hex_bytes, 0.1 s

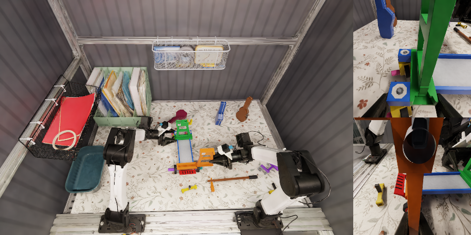R 173 786 359, -97 25 -6, -6 1 100, 10. L -19 838 533, 96 26 8, 8 0 -100, 58. Camera 894, 0 78 63, 100 0 0

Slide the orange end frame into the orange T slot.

7ED8037FA80C7FE80DFFF800800800800800800CF6
